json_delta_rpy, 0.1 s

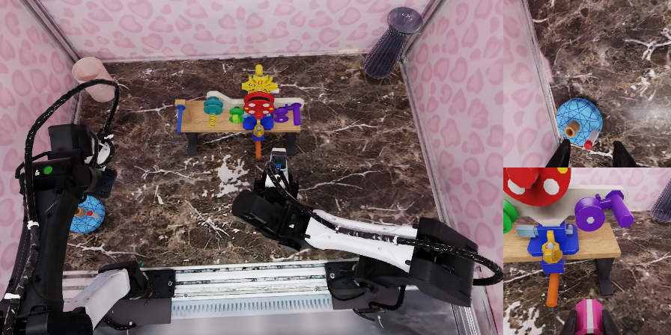R 273 -78 165, 93 -13 -35, -13 -99 4, 21. L 249 371 171, 28 28 -92, -24 -91 -35, 35. Camera 5 -2 879, 34 -1 -94, -4 -100 0

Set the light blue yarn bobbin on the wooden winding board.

{"right": {"position": {"x": 3.3, "y": 13.3, "z": 3.5}, "rotation": {"roll": -0.6, "pitch": -1.8, "yaw": 0.6}, "grip": 0.08}, "left": {"position": {"x": -1.4, "y": 8.7, "z": -2.6}, "rotation": {"roll": -0.8, "pitch": 2.4, "yaw": 0.5}, "grip": 0.37}}
